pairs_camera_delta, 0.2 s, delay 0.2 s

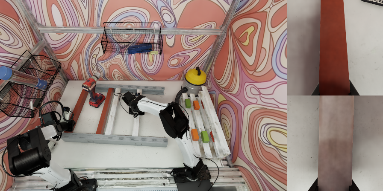R -43 113 982, 1 25 97, 100 3 -2, 34. L -476 182 925, 2 -2 100, 100 5 -2, 30. Camera 872, 1 -63 -77

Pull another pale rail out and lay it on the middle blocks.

R: position x=+0 y=-5 z=-4 rotation rx=+1.5 ry=+0.1 rz=-0.4 grip=-34 | L: position x=-2 y=+20 z=-2 rotation rx=-3.6 ry=-1.4 rz=-1.5 grip=-30
